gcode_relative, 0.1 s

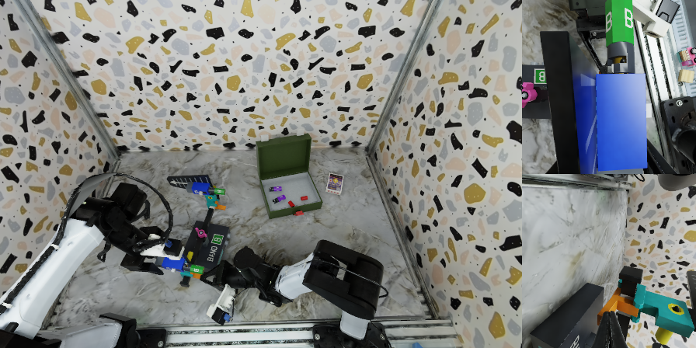R 150 103 93, 13 92 -37, 1 37 93, 0. L 161 195 203, -8 -41 -91, -98 21 -1, 53. Camera -119 -55 884, 64 -2 -77, -3 -100 0

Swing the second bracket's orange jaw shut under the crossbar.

G4 P0
